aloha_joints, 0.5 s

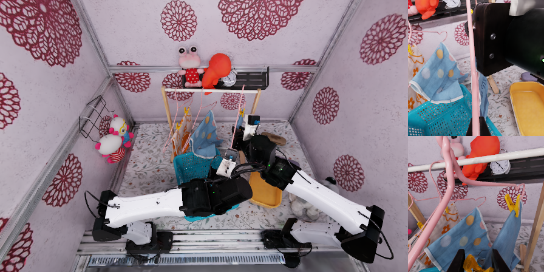R joints 46 70 67 -7 32 16, 329 -75 393, 96 25 -13, 23 -96 -17, 28. L joints -82 83 86 -45 -58 -32, 187 -22 361, 90 -28 -34, -32 -94 -9, 3. Camera -129 63 896, 64 0 -76, -1 -100 0
[-1.429, 1.442, 1.501, -0.790, -1.011, -0.559, 0.04, 0.809, 1.229, 1.177, -0.123, 0.553, 0.280, 0.30]

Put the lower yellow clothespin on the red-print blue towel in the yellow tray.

[-1.429, 1.442, 1.501, -0.793, -1.009, -0.558, 0.00, 0.817, 1.217, 1.160, -0.128, 0.558, 0.275, 0.14]
